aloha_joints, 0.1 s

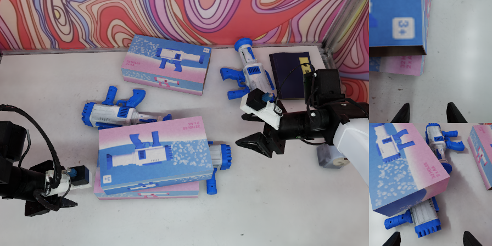R joints 2 90 67 -44 -49 -59, 340 -173 184, 25 76 -60, 95 -32 -2, 65. L joints -1 74 51 -62 29 82, 217 221 123, 7 -48 -87, -99 -12 -1, 41. Camera 20 -17 795, 49 -3 -87, -3 -100 2
[-0.013, 1.300, 0.894, -1.079, 0.504, 1.434, 0.44, 0.030, 1.572, 1.173, -0.762, -0.854, -1.036, 0.70]

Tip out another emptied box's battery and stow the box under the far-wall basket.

[-0.046, 1.332, 0.856, -1.002, 0.536, 1.369, 0.43, 0.030, 1.572, 1.173, -0.762, -0.854, -1.036, 0.70]
